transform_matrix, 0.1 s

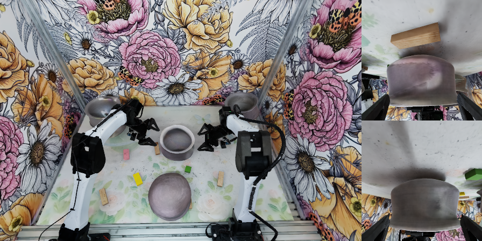R 402 -201 99, 9 69 -72, -99 14 0, 93. L 439 26 103, -10 -68 -73, 99 -15 1, 93. Camera -121 -67 862, 66 -4 -75, -6 -100 0
right matrix: -0.101 -0.991 0.092 0.402 -0.711 0.136 0.690 -0.201 -0.696 0.004 -0.718 0.099; gripper: 0.093
left matrix: 0.118 0.988 -0.095 0.439 0.719 -0.151 -0.678 0.026 -0.685 0.011 -0.729 0.103; gripper: 0.093

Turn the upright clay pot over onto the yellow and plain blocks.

right matrix: -0.101 -0.991 0.092 0.402 -0.711 0.136 0.690 -0.202 -0.696 0.004 -0.718 0.099
left matrix: 0.103 0.988 -0.116 0.435 0.716 -0.155 -0.681 0.027 -0.691 -0.013 -0.723 0.102
